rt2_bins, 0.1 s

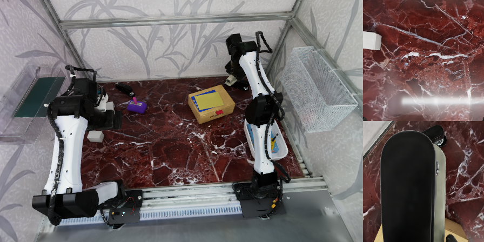R 516 -282 214, 41 -26 -87, -74 -66 -14, 36. L 222 304 268, 38 0 -92, -1 -100 -1, 93. Camera -199 32 872, 57 -2 -82, -6 -100 -2

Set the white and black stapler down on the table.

0 132 110 117 126 130 127 255 128 128 128 128 128 128 0
